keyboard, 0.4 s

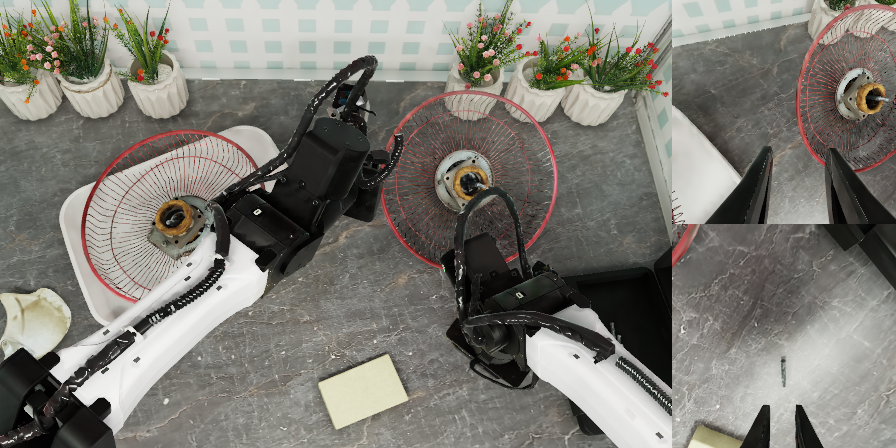R 215 795 200, 12 99 12, 77 -1 -63, 17. L 44 666 405, 36 60 72, 92 -12 -37, 33. Camera 867, 2 90 43, 100 -2 0

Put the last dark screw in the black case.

R> d2 f23 w1
